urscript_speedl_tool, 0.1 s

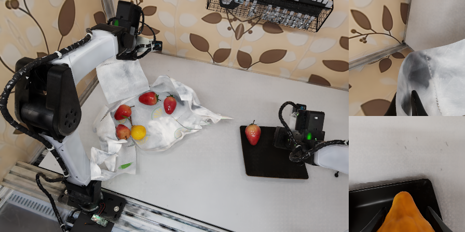R 389 671 416, 17 74 65, 97 -1 -25, 53. L -168 483 675, -18 62 76, -5 77 -64, 13. Camera 710, 0 80 60, 100 0 0

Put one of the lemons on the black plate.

speedl(in_tool([0.003, 0.000, -0.002, 0.00, 0.00, 0.00]), a=5) # right
rq_move(122) # right
speedl(in_tool([0.000, 0.000, 0.000, 0.00, 0.00, 0.00]), a=5) # left
rq_move(238) # left
